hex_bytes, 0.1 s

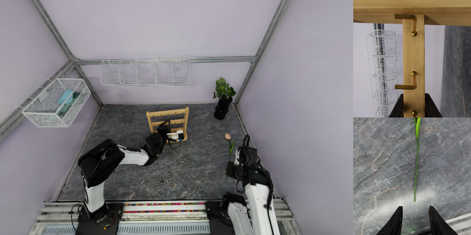R 287 684 212, 12 93 36, 95 1 -33, 40. L -52 619 470, 28 0 96, -1 100 0, 22. Camera 791, 0 77 64, 100 0 0

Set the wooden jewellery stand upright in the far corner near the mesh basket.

80080080080080080091D80077C8028258007EBFFF
